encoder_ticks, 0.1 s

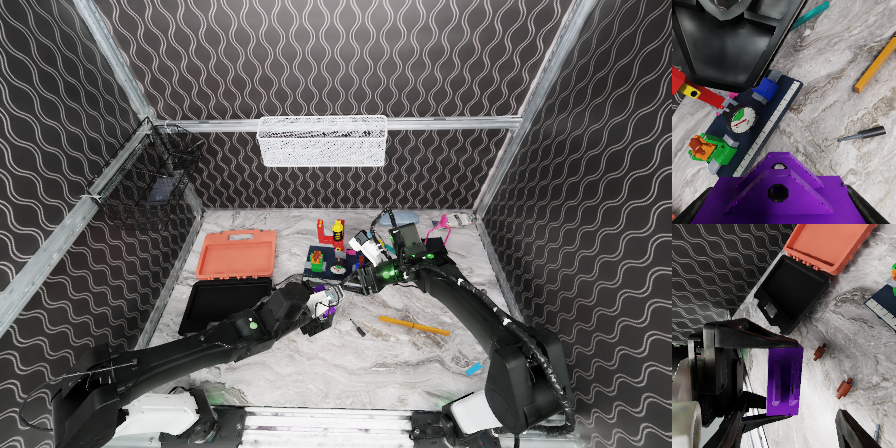R joints 21 87 68 -35 -53 -1, 289 -51 221, 4 87 -49, 66 -39 -64, 60. L joints -53 76 45 -5 -10 23, 265 15 164, 62 -51 -59, -78 -47 -41, 79. Camera -82 -44 870, 66 4 -75, 3 -100 -3
2292,3039,2817,1652,1448,2040,60,1449,2916,2561,1988,1931,2309,79

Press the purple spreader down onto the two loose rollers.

2296,3050,2822,1662,1429,2037,60,1461,2915,2572,2061,1924,2330,38
